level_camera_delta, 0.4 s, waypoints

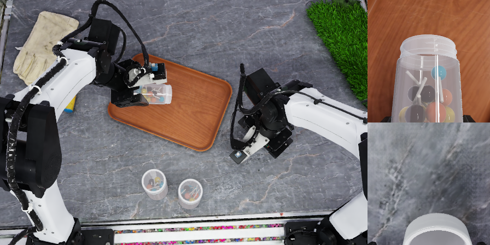R 206 845 272, 1 100 -1, -67 1 74, 82. L -99 794 381, 50 86 7, 7 4 -100, 55. Camera 864, 1 94 35, 100 -1 0

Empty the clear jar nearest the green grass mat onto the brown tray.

R499446502501500501499 L490498497502508523459
